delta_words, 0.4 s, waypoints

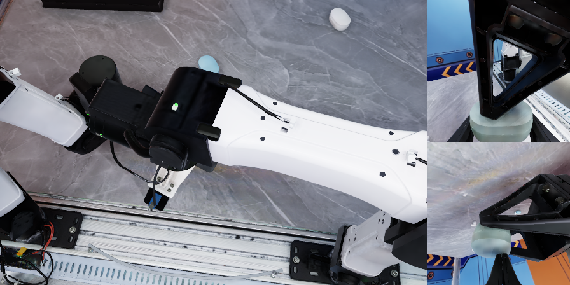R -27 509 257, 6 86 52, -88 -20 43, 0. L -29 548 255, 89 0 -46, -45 10 -89, 58. Camera 701, 0 91 42, 100 0 0

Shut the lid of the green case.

R right 33 up 49 near 3 cw 3 tipright 1 L right 18 down 21 away 2 tipnear 3 ccw 3 tipleft 4 close 12
